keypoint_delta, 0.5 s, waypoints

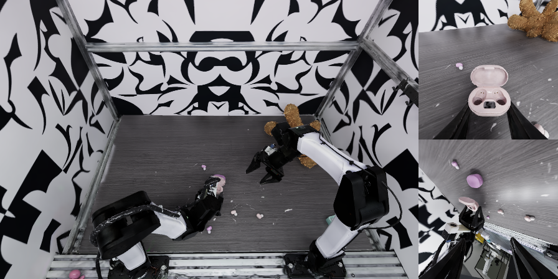R 182 720 394, -61 77 -19, 78 53 -34, 71. L 29 817 373, 33 48 81, 93 -4 -36, 57. Camera 879, 1 78 62, 100 -1 0

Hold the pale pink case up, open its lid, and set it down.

R493508477524523473523515557 L496550493461497528466490502
